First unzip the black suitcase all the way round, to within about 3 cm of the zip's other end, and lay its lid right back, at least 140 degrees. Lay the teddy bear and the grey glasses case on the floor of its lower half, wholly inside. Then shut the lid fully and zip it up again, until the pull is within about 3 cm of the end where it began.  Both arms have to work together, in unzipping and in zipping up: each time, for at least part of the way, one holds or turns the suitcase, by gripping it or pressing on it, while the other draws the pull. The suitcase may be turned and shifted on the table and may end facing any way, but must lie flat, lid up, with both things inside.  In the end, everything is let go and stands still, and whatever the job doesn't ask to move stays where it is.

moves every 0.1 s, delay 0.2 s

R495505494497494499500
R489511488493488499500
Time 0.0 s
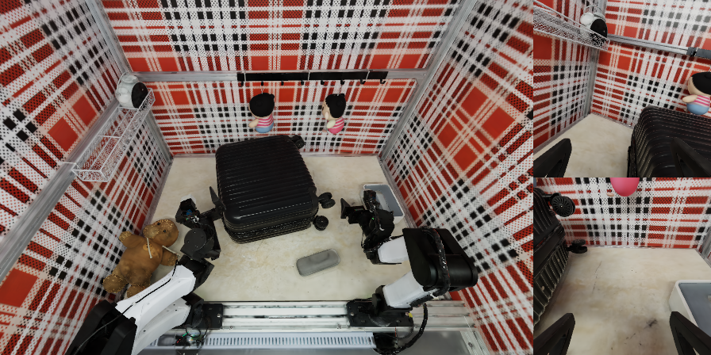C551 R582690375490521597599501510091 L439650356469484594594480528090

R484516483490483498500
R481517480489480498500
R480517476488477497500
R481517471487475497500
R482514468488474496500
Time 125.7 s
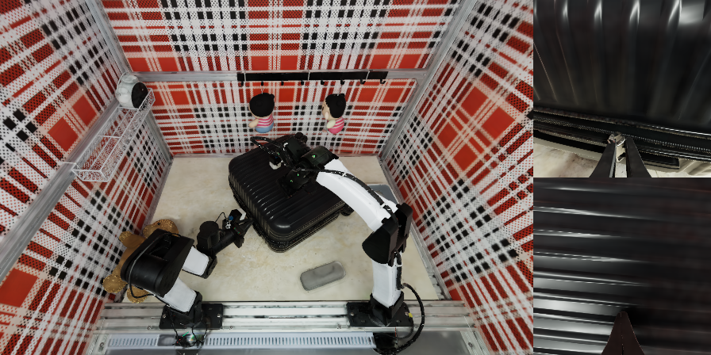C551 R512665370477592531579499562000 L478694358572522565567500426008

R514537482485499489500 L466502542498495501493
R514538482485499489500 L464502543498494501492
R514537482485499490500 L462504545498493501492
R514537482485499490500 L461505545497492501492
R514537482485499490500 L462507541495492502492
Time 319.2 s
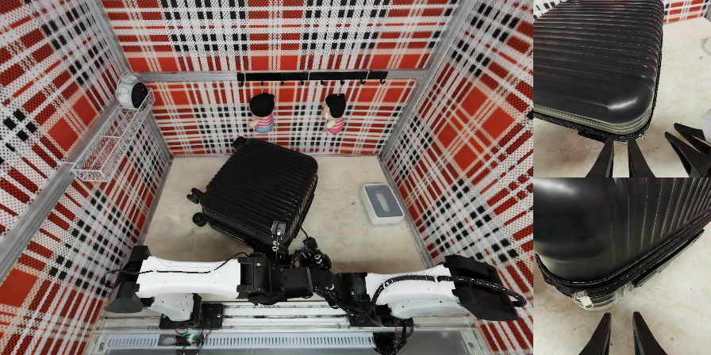C551 R522690323465542584592500539022 L500661321515554583596510476009

R499501489500514496500 L510474528496522493500
R498501492501513497500 L515475530497523492496
R498502494501512497500 L518478532498525492500
R498502494501510496500 L517480531499523491500
R497502499502507497500 L516480533501523491500
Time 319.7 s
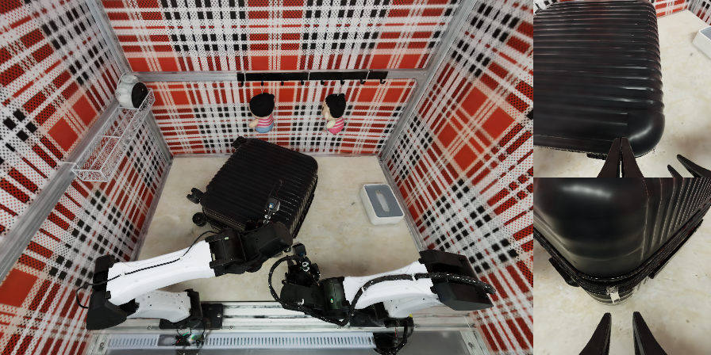C551 R514689317475546586596501527023 L497657335527561574591508460000

R497503504503505497500 L517480533502524490500
R497504507503503497500 L515481537503523490500
R499506512503503496500 L513485539503520491500
R502506516503503496500 L514487539505518491500
R505507519503503496500 L515482536506516490500
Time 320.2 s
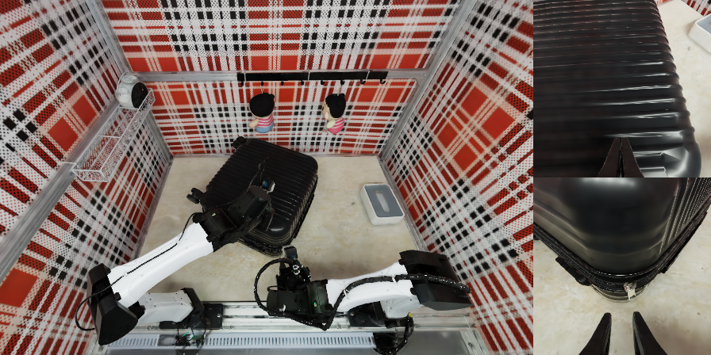C551 R509691316478547586597502523023 L493660351536568564585504448000

R505506513503502496500 L513482532509512489500
R505506507502500496500 L512483528510509489500
R507508503502500495500 L511492520509506491500
R508508503502500494500 L510498513508505492500
R509509503502501494500 L509505507505504495500
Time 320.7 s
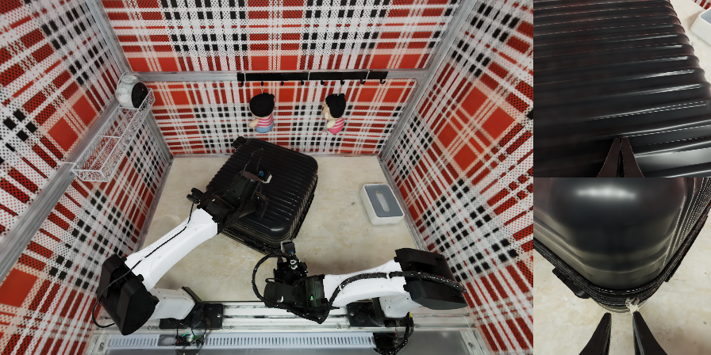C551 R508690320479545587598503521023 L492664361541568561582502443000

R510509503501501494500 L505513502502504497500
R509508503501501494500 L501519496497504500500
R507504502501501496500 L498523493494504502500
R504501501 L497527490492504504500
R504500501 L496528489491504505500
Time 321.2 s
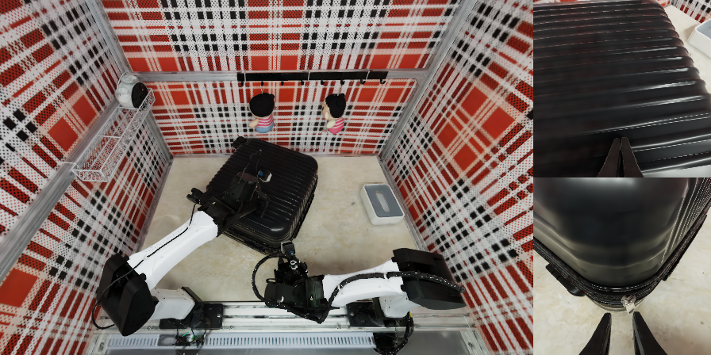C551 R509692321481546587598500521023 L493664362544563564582501443000

R503500501 L495530487490504506500
R502500501 L494532486488504507500
L493534485487504507500
L493532485481504512500
L493531484474504516500
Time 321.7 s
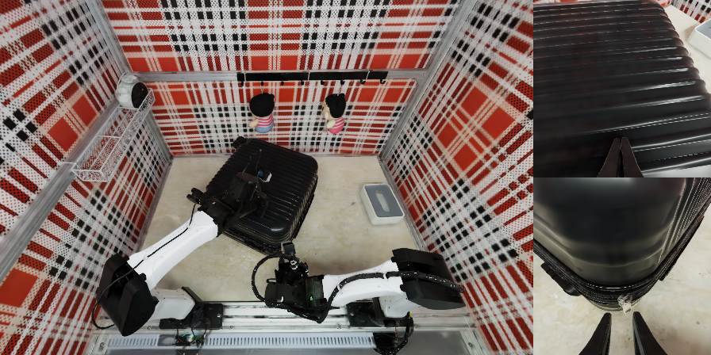C551 R510692321482545587598498521023 L493664362544563564582501443000

L492531484472504518500
L491532483474504516500
L491532482476503514500
L491531482477503514500
L491532481476503514500
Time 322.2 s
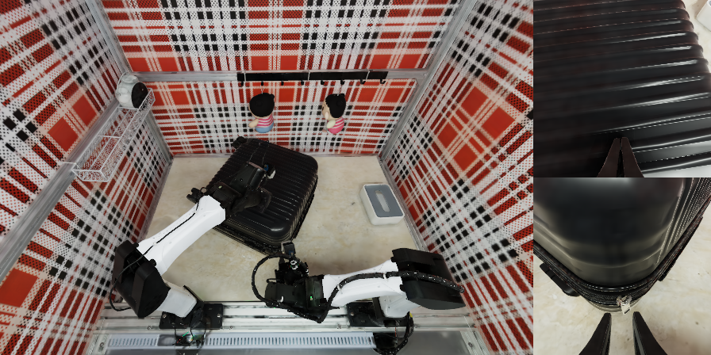C551 R510692321483545587598498521023 L493664363535578552582502442000

L490533481475503514500
L490533480475503514500
L489534480475503514500
L489534480478503512500
L489534480481503510500
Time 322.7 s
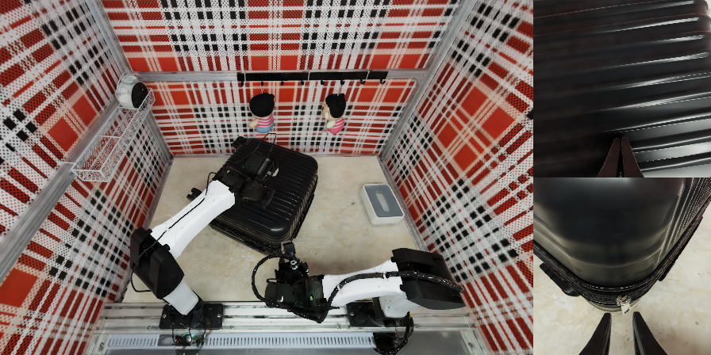C551 R510692321483545587598498521023 L494664363526588540581503442000

L489533480483502508500
L489533480484502508500
L489533480484502508500
L489533480484502507500
L490533480484503507500
L490533480484503507500
R498500502500499501500 L489533480484502507500
R497501505 L489533480484502507500
R496501505 L490533480484502507500
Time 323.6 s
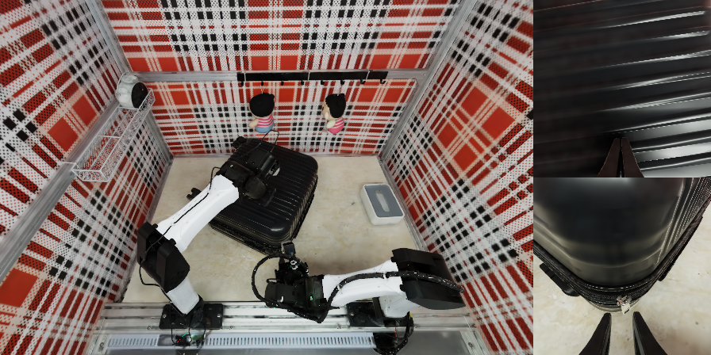C551 R510692321483545587598497521023 L494664363524589538581503442000

R495500506 L489533480484502508500
R495501506500498502500 L489533480484502507500
R496502505499498502500 L489533480484502507500
R496502504499498502500 L489533480484502507500
R494502504498498503500 L489533480484502507500
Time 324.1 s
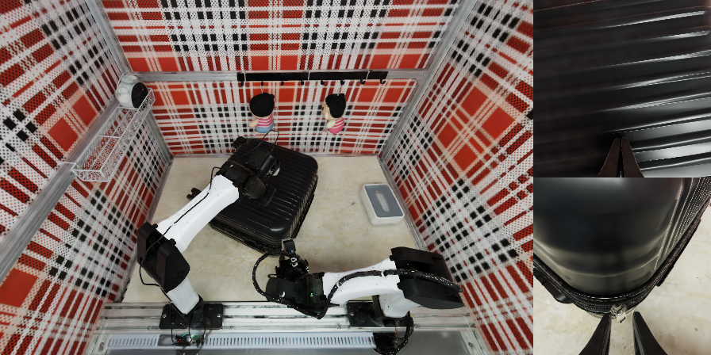C551 R511693324484544588598496520023 L494664363524589538581503442000

R494502503498498503500 L490533480484502507500
R495503503498498502500 L489533480484502507500
R494503502498497502500 L489533480484502507500
R494504502498497502500 L490533480484502507500
R494504502498498502500 L490533480484502507500
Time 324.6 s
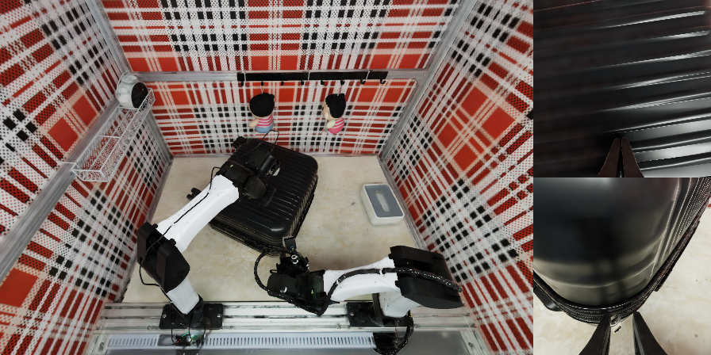C551 R512694326484543589598496519023 L494664363524589538581503442000

R500500500500500500500 L489533480484502507500
R500500500 L489533480484502507500
L489533480484502507500
L489533480484503507500
R498501498499499501500 L490533480484503507500
R495502497497498502500 L489533480484502507500
R496502497497498502500 L489533480484502507500
R496502497498498502500 L490533480484502507500
R496502497498498502500 L489533480484502507500
R496502497498499502500 L489533480484502507500
R496502497497499502500 L489533480484503507500
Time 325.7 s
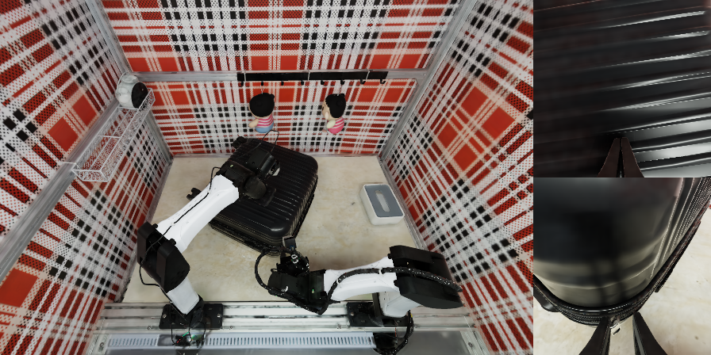C551 R512694327484543589598496520023 L494664363524589538581503442000

R496502497497498502500 L489533480484502507500
R496502497498498501500 L490533480484502507500
R496501497 L490533480484502507500
R497500498 L489533480484502507500
L489533480484502507500
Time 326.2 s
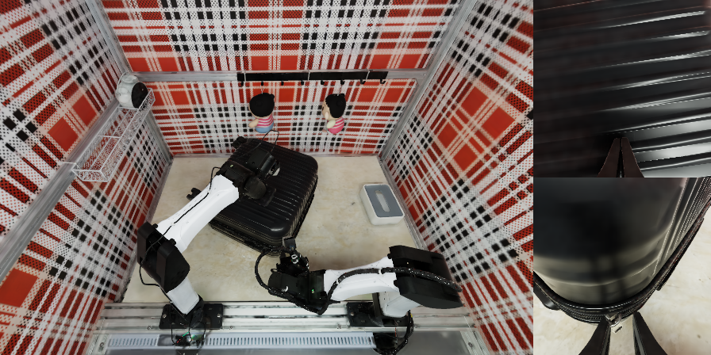C551 R511695326483545588598497521023 L494664363524589538581503442000

L489533480484502507500
L489533480484502507500
L489533480484503507500
L489533480484502507500
L490533480484503507500
L489533480484502507500
L489533480484502507500
L489533480484502507500
L489533480484502507500
L489533480484502507500
L490533480484502507500
L489533480484502507500
R499499499 L489533480484502507500
R498498498 L489533480484502507500
R498498498 L490533480484502507500
R498499498 L489533480484502507500
R499499498500500500478 L489533480484502507500
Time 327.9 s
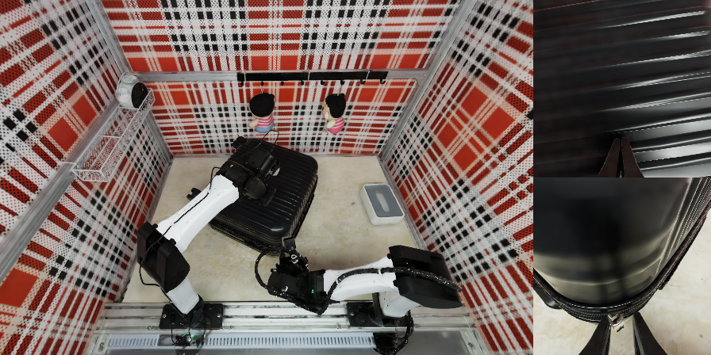C551 R511695326482545587598498521023 L494664363524589538581503442000

R499499498500500500478 L489533480484502507500
R500499498500500500492 L489533480484502507500
R500499498500500499493 L490533480484502507500
R500499499500500499493 L489533480484502507500
R501499499501500499493 L489533480484502507500
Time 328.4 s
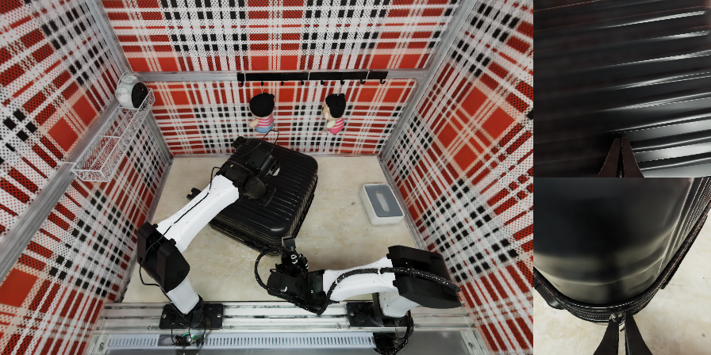C551 R510695326482545587598499520008 L494664363524589538581503442000

L490533480484503507500
L490533480484502507500
L489533480484502507500
L489533480484502507500
L489533480484502507500
L489533480484502507500
L489533480484502507500
L489533480484502507500
R501497503502501500493 L489533480484502507500
R501497507504501500493 L490533480484502507500
R500496509506499501493 L489533480484502507500
R499495511509496502493 L489533480484502507500
R501494510510494503493 L489533480484502507500
R501494508509492503493 L489533480484503507500
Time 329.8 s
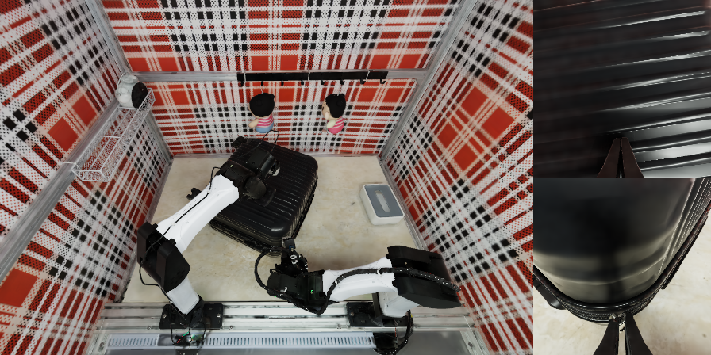C551 R510695326481543588598499522008 L494664363524589538581503442000

R502493507507492503493 L490533480484502507500
R503493507506491503493 L489533480484502507500
R503493507506490503493 L489533480484502507500
R502493507506489503493 L489533480484503507500
R500493507506488504493 L490533480484502507500
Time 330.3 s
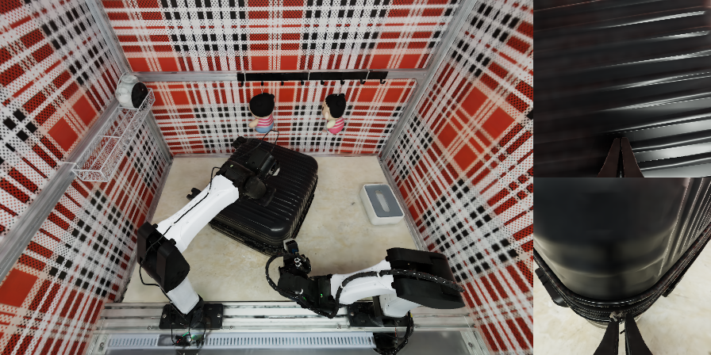C551 R511695327471535589595499532008 L494664363524589538581503442000

R499492506506486504493 L489533480484502507500
R499493506505483503493 L489533480484502507500
R498494504504480503493 L489533480484502507500
R498495503503478502493 L490533480484503507500
R497496500502475501493 L490533480484502507500
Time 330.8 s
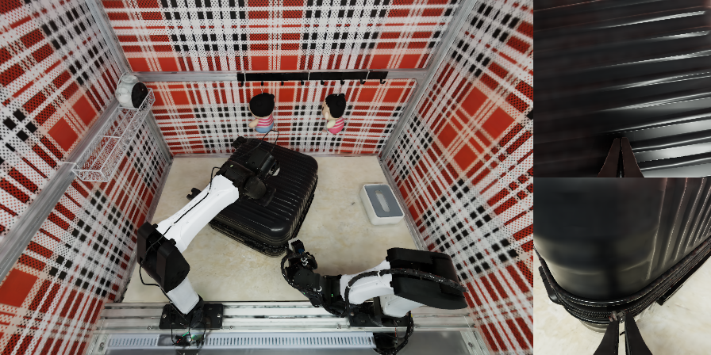C551 R514695329460530587591499542008 L494664363524589538581503442000

R496497498502474500493 L489533480484502507500
R494498495501472500493 L489533480484502507500
R493499494501472500493 L490533480484502507500
R492500495501473500493 L490533480484502507500
R495500497501475500493 L489533480484502507500
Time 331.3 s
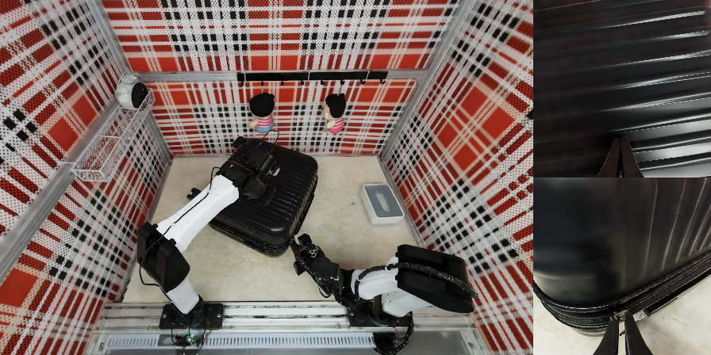C551 R518695333445530578582499558008 L494664363524589538581503442000

R497500499501477500493 L489533480484502507500
R500499499501478500493 L489533480484502507500
R500499497501478501493 L489533480484502507500
R502495501503482502493 L489533480484502507500
R503492507505485503493 L490533480484502507500
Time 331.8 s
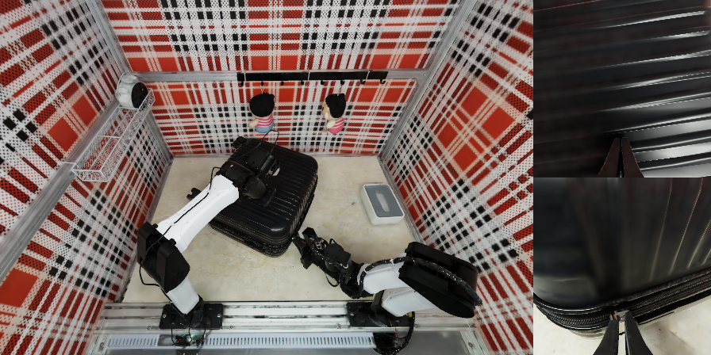C551 R520695338434530569572499569008 L494664363524589538581503442000

R504491512507489505493 L489533480484502507500
R506490518509492507493 L489533480484502507500
R508494520507494506493 L489533480484502508500
R511497519505495505493 L490533480484502507500
R515499521503496502493 L489533480484502507500
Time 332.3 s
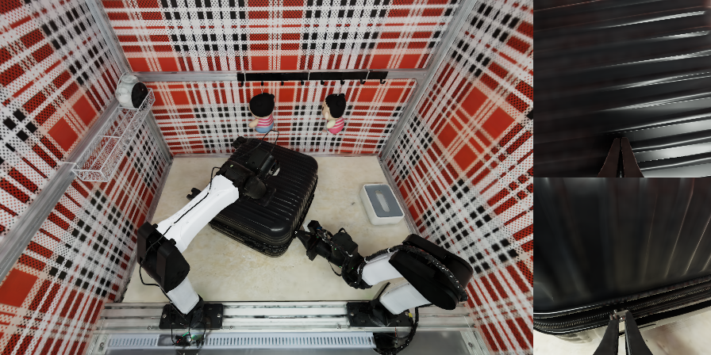C551 R524695344428525564566499575008 L494664363524589538581503442000

R519502525501497500493 L489533480484502507500
R523502532 L489533480484502507500
R526503539 L490533480484502507500
R529503545499504499493 L490533480484502507500
R532503548499506499493 L489533480484502507500
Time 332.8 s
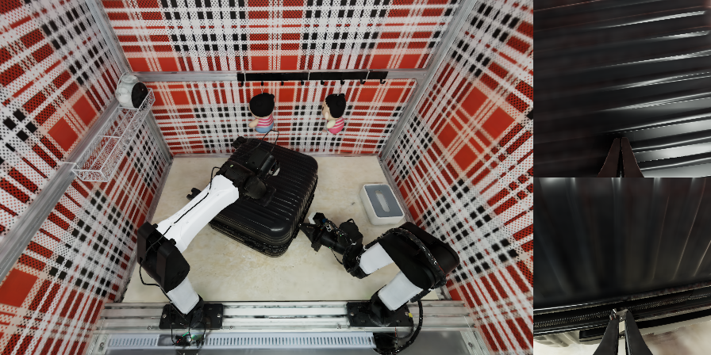C551 R528695352422523558559499580008 L494664363524589538581503442000

R527503536499506499493 L489533480484502507500
R528503537499507499493 L489533480484502507500
R531503541499508499493 L489533480484502507500
R529503538499509499493 L489533480484502507500
R532503542498510499493 L490533480484502507500
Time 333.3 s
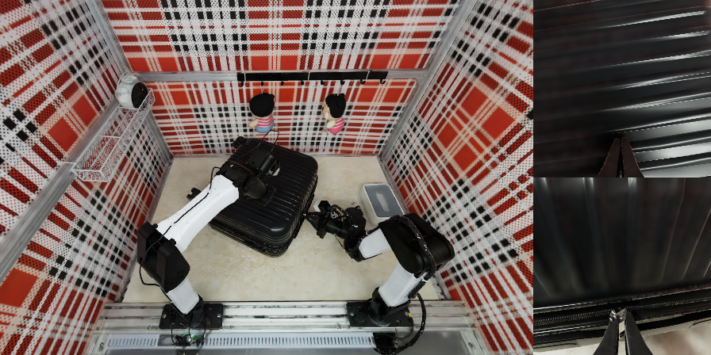C551 R534695363420523555557499582008 L494664363524589538581503442000

R534504545498510499493 L489533480484502507500
R531504539498510499493 L489533480484502507500
R532506539497510499493 L489533480484502507500
R532508538496509498493 L489533480484502507500
R533509540494509495493 L489533480484502507500
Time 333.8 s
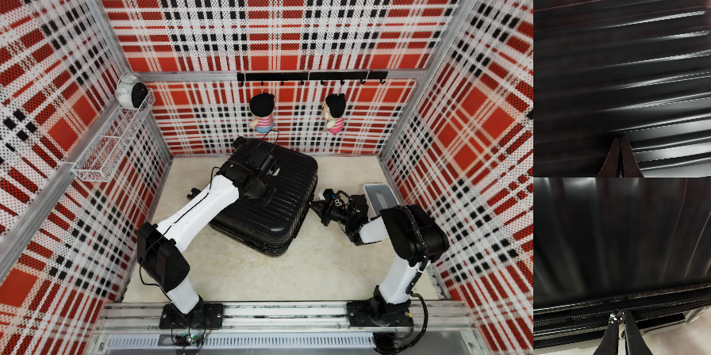C551 R540695375421524557558499581008 L494664363524589538581503442000

R533511538492510493493 L490533480484503507500
R530510531491508492493 L489533480484502507500
R526509526491505493493 L489533480484502507500
R524508522492500494493 L490533480484502507500
R521507518492497495493 L489533480484502507500
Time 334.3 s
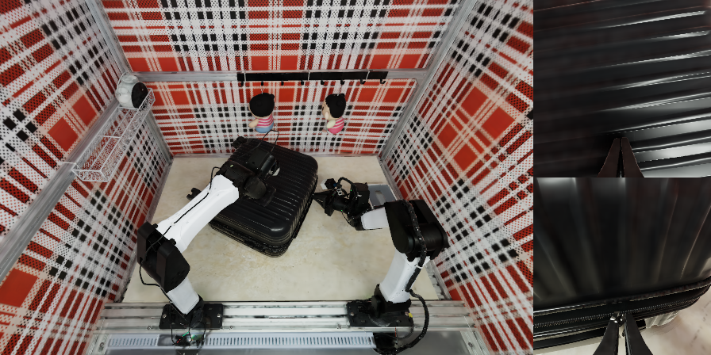C551 R545695386423531555558499581008 L494664363524589538581503442000

R519506515493495496493 L489533480484502507500
R517506513493494496493 L489533480484502507500
R514506511494492497493 L489533480484502507500
R511506509494490498493 L489533480484502507500
R509506507495489499493 L489533480484502507500
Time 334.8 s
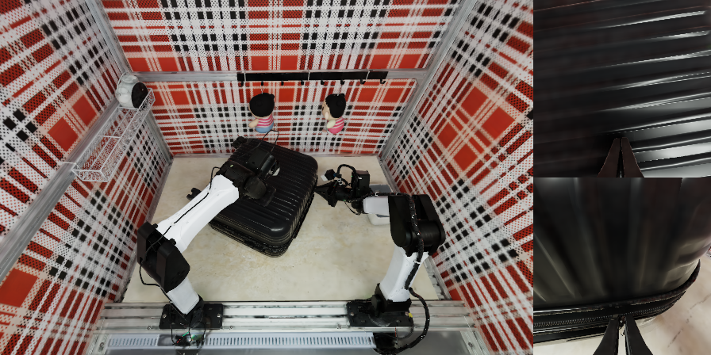C551 R548695393421540547551499586008 L494664363524589538581503442000

R509505506496489500493 L490533480484502507500
R507505507496490501493 L490533480484503507500
R508504506497490502493 L489533480484503507500
R509503509498494502493 L489533480484502507500
R510502511499497503493 L490533480484502507500
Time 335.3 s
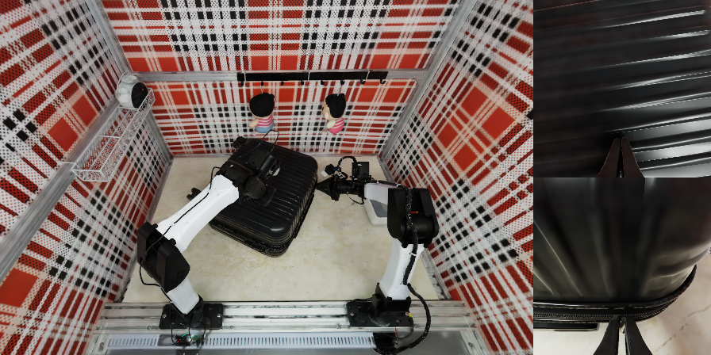C551 R549695396417543534537500593008 L494664363524589538581503442000

R511501512499499503493 L489533480484502508500
R511500514500501503493 L489533480484502508500
R512499517500502503493 L489533480484502507500
R513499516500503503493 L489533479484502507500
R513499516501503503493 L489533479484503507500
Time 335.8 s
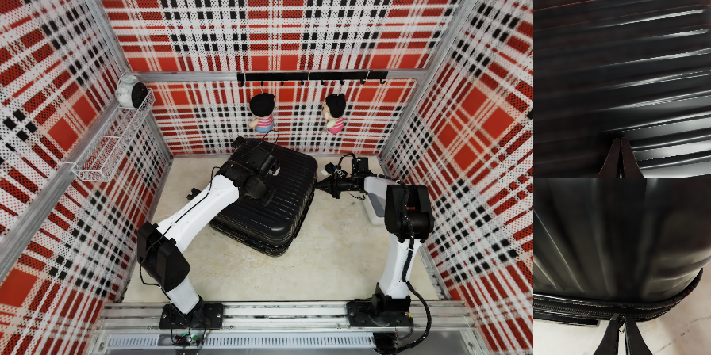C551 R549695397415544528531500595008 L494664363524589538581503442000

R513499515501504503493 L489533479484502508500
R513498514501505503493 L489533479484502508500
R514498514501505503493 L489533479484502508500
R500500500500500500493 L489533479484502507500
L489533479484503507500
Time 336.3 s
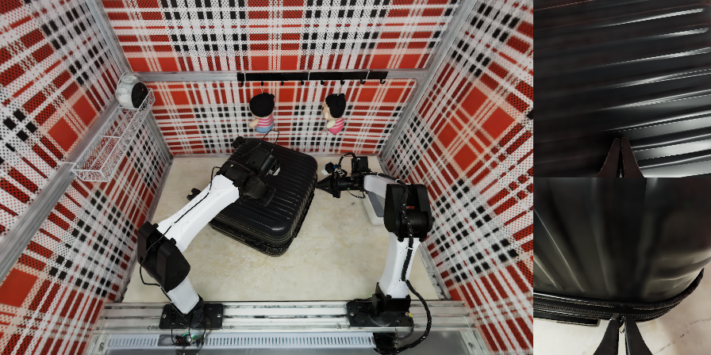C551 R549695397414544527530500595008 L494664363524589538581503442000

L489533479484503507500
R504500501 L489533479484502508500
R503500501 L489533479484502508500
R503500501 L489533479484502508500
R503500501 L489533479484502507500
R503500501 L489533479484502507500
R503500501 L489533479484503507500
R503500501 L489533479484502508500
R503500501 L489533479484502508500
R503500501 L489533479484502508500
R503500501 L491527483488501505500
R503500501 L493520486492500502500
R503500501 L495514490496499499500
R503500501 L497507493499498497500
R503500501 L497497496504497494500
R503500501 L498486499509495492500
R503500501 L500476499514493491500
R503500501 L504466499518491491500
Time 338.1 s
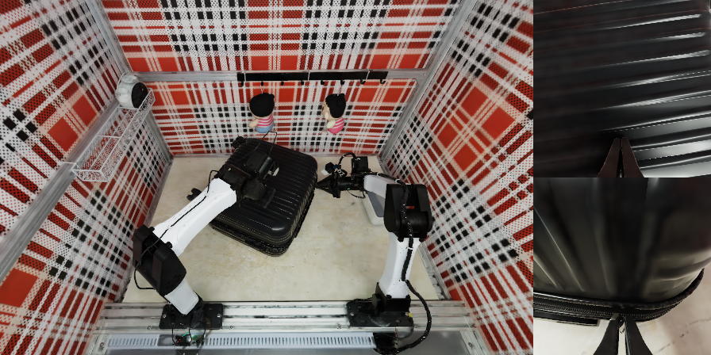C551 R549695397414544527530500595008 L493664363527586543583502444000

R503500501 L519460495521491491500
R503500501 L531453493525491490500
R503500501 L528456498522492490500
R503500501 L528462498521492490500
R503500501 L529466496521492491500
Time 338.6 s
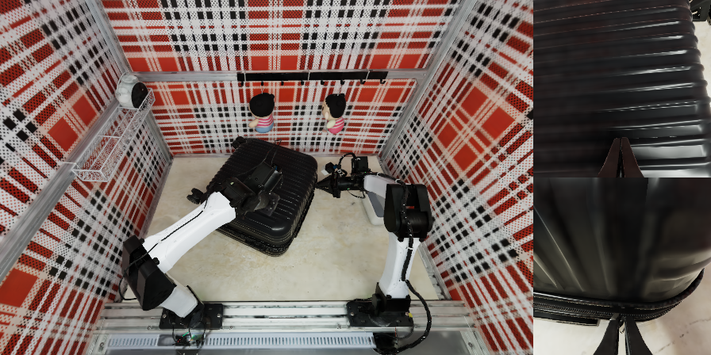C551 R549695397414544527530500595008 L499659355523579556585511449000

R503500501 L534467493521493492500
R503500501 L540474488521494492500
R503500501 L539482491520493493500
R503500501 L540487492519493493500
R503500501 L538496491518493494500
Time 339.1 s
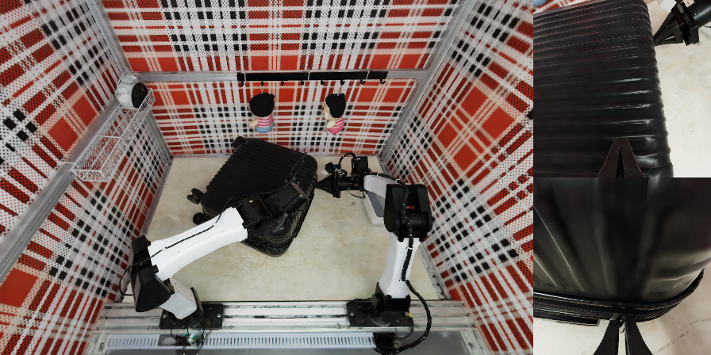C551 R549695397414544527530500595008 L510655347520567571586522455000

R503500501 L535501491518493494500
R503500501 L533504491518493494500
R503500501 L527512493517493495500
R503500501 L523517495516493495500
R503500501 L518521496514493496500
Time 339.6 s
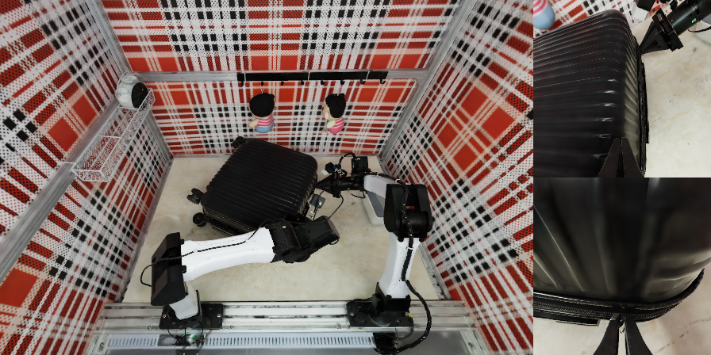C551 R549695397414544527530500595008 L523663339514555583585536462000

R503500501 L513523499512494496500
R503500501 L508521500510495496500
R503500501 L505518502509496495500
R503500501 L506510503507496494500
R503500501 L505506504505498493500
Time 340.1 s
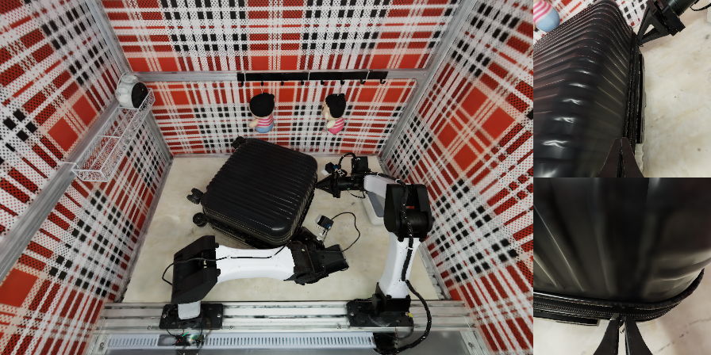C551 R549695397414544527530499595008 L524677336505545589582548471000

R503500501 L503503504504498493500
R503500501 L501503504503499494500
R503500501 L502500504503499494500
R503500501 L501497505502499493500
R503500501 L500495506502500494500
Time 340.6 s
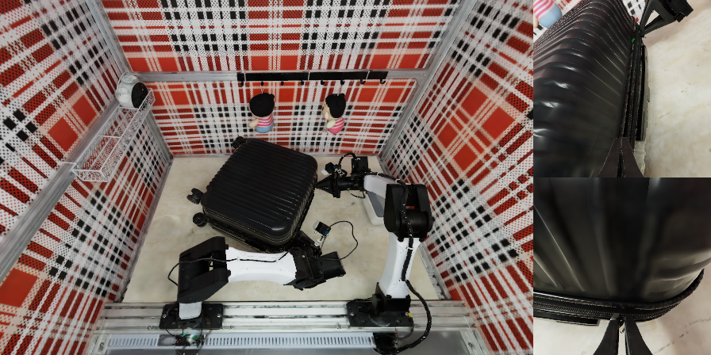C551 R549695397414544527530499595008 L523682336503543590582551473000

R503500501 L498494507501500494500
R503500501 L498491507501500493500
R503500501 L499487507501500492500
R503500501 L502484507501500491500
R503500501 L504482506501500490500
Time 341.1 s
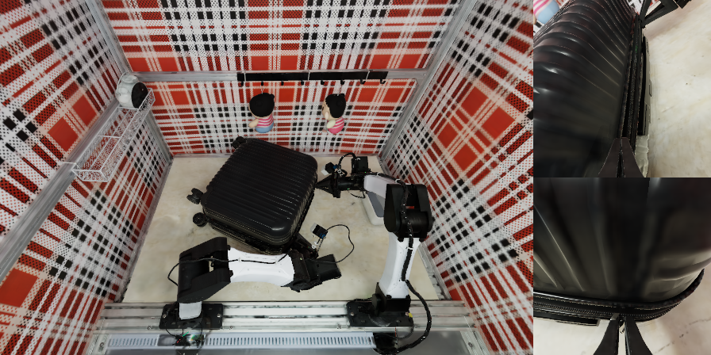C551 R549695397414544527530499595008 L520686337502543590580554473000

R503500501 L506482505501500490500
R503500501 L506483505501500490500
R503500501 L505483505501500490500
R503500501 L505483505501500490500
R503500501 L505485504501500491500
R503500501 L505491502500500494500
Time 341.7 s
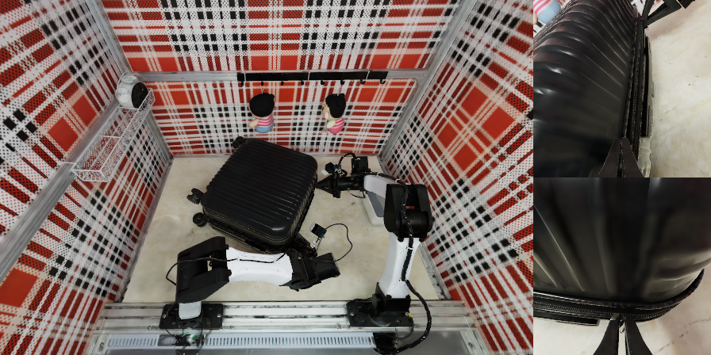C551 R549695397414544527530499595008 L520684337503542591582551474000

R503500501 L504499501
R503500501 L503502500
R503500501 L502502500
R503500501
R503500501
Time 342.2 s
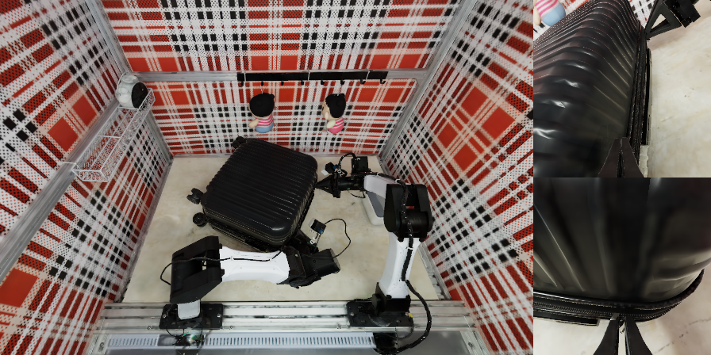C551 R549695397414544527530499595008 L521681338505542591585546474000

R503500501
R505501501 L494499504502499502500
R507501500 L487497507503498503500
R512502501498503500493 L479493510506495506500
R516502501497504500493 L474488511509493508500
R517502500497506500493 L473485510510494508500
R520501499498509499493 L469484510511494508500
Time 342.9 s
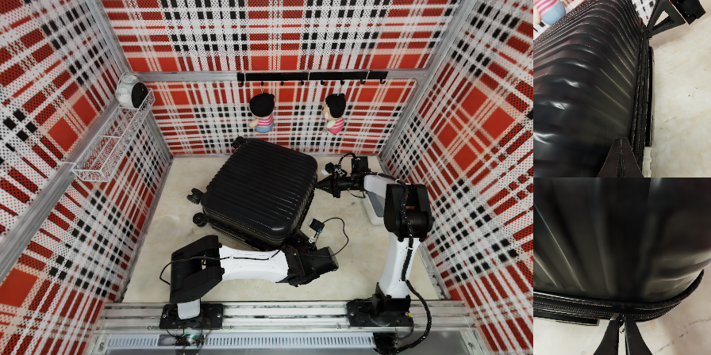C551 R549695397414544527530499595008 L520682339504542591584548474000

R521501495497511500493 L465483509511494508500
R523501491497514500493 L461482508510495508500
R524501489497515499493 L455482507511495510500
R526502487496516499493 L451482507511494511500
R527503487495517499493 L450482508512493511500
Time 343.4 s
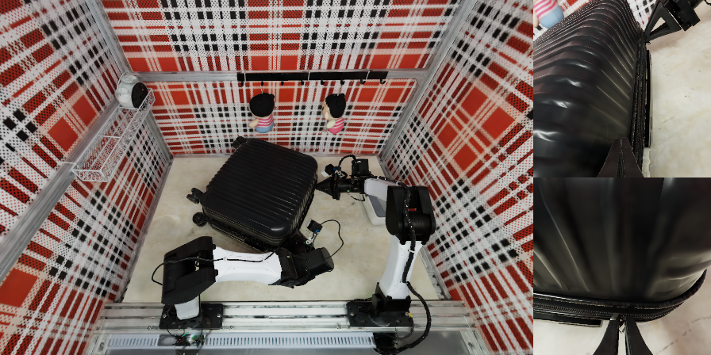C551 R549695394415543531534499594008 L518681338511541591584545469000

R529503486495518499493 L449482510512492511500
R529504484495519499493 L448483511512492510500
R530505483494520498493 L448484511512492509500
R529506482494521498493 L447485512512492509500
R527507482493521498493 L447486513512492509500
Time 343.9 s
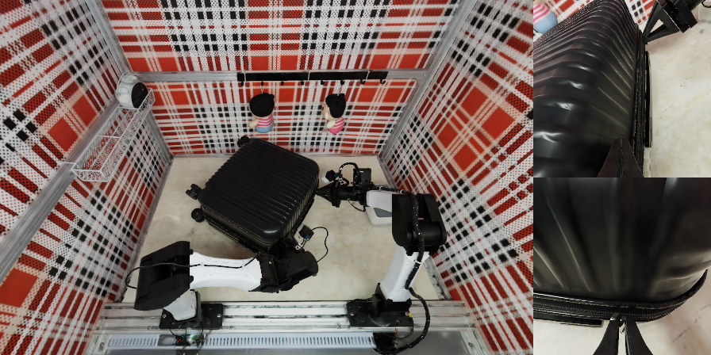C551 R549695387419543540544499590008 L512681334522541589580545460000

R525508482493521499493 L448486514512491508500
R524508482493520499493 L448486516512491506500
R522508481494520500493 L449486517513490505500
R521508481494520500493 L449486518513490504500
R519508480495520501493 L449488518514490503500
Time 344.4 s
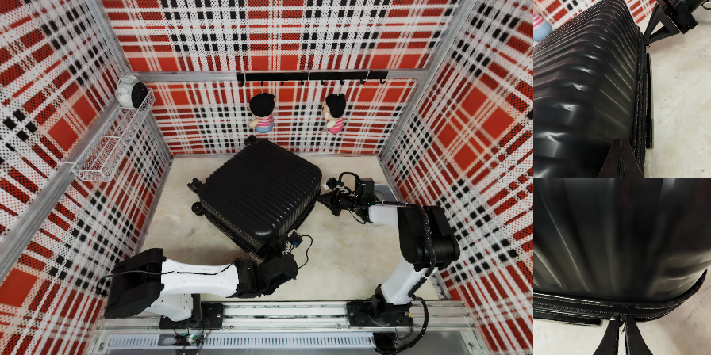C551 R548695379425544549554499584008 L506680331533539586574546451000

R517509480496520502493 L449490518514489503500
R515509480496519503493 L449492519513489503500
R514511479497519503493 L449494519512489504500
R513512478497518503493 L449495519510490504500
R512514477497518503493 L450497519509490504500
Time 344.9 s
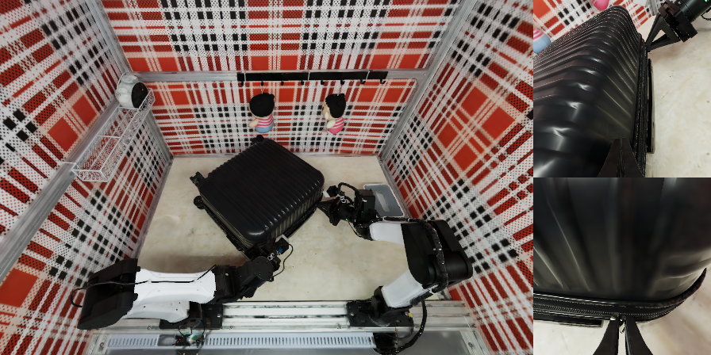C551 R547695371432542560566499575008 L499680329546533583569546444000

R512516476496518502493 L451498519508491505500
R512518475495518502493 L453498519507491505500
R512521473494518500493 L455497519507492505500
R513524472492518499493 L457496519507494505500
R513526471492518497493 L459494519507495504500
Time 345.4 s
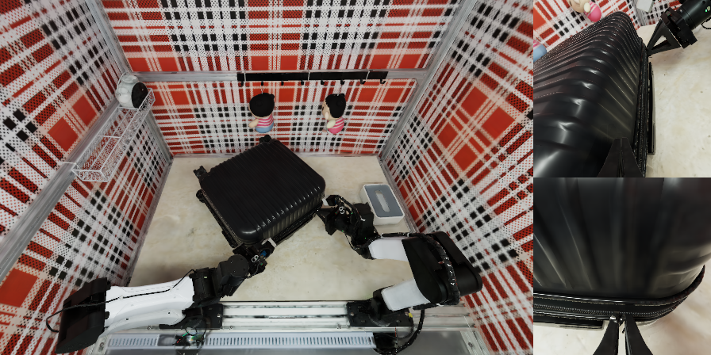C551 R545695363440537571576499565008 L491679328557530577562546436000

R513528469491518496493 L461492519508496504500
R514530469490518494493 L463489519509496503500
R515532469490517493493 L465486519510497502500
R515533469490517492493 L466484520511497502500
R517534470489517490493 L468482521512497502500
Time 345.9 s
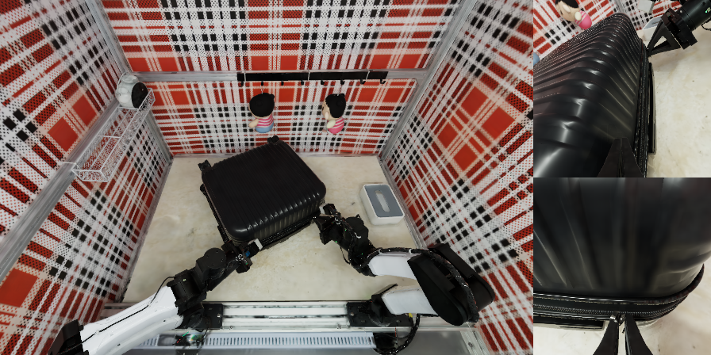C551 R542695356451537579585499553008 L483679329567529568552547429000

R518533471489516489493 L470480521514498502500
R519533472489516488493 L472477521516499502500
R517531473489515488493 L472478521517499504500
R516530474490515488493 L472479522517500506500
R514527475491514488493 L472482522516501508500
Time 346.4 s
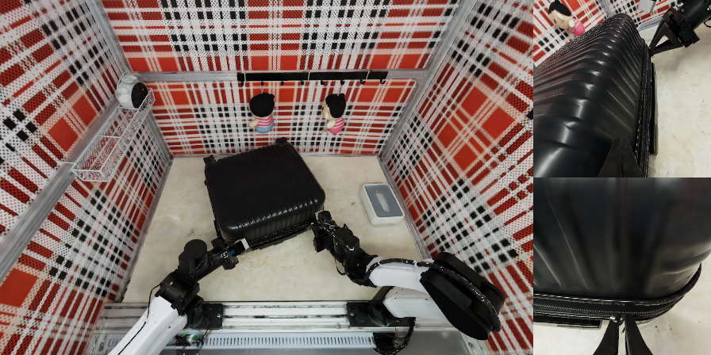C551 R538695349462539584591499541008 L475679330574528561543549424000

R512525476492513489493 L473484522515503510500
R509523476494513489493 L473487522514503512500
R506521476495512490493 L473490522513504513500
R504519477496511490493 L474491523512505514500
R502517478497509491493 L474491523511505515500
